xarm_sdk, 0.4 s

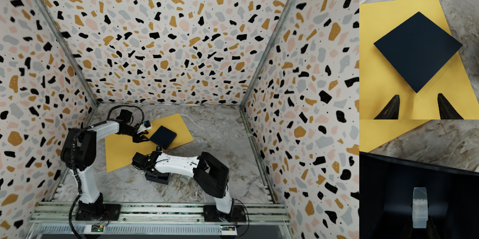R 194 22 57, 32 -4 -95, -3 -100 3, 16. L 405 119 62, 17 -68 -71, -97 -25 1, 50. Camera -125 -69 879, 63 -1 -77, 0 -100 2
right.set_servo_cartesian([194.4, 22.1, 57.1, 178.3, -19.0, -1.2])
right.set_gripper_position(148)
left.set_servo_cartesian([405.2, 118.8, 62.2, 178.8, -44.5, -74.6])
left.set_gripper_position(454)

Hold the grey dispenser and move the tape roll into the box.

right.set_servo_cartesian([194.6, 24.3, 58.3, 179.0, -19.1, -1.4])
right.set_gripper_position(16)
left.set_servo_cartesian([405.3, 118.8, 62.2, 178.6, -44.5, -74.4])
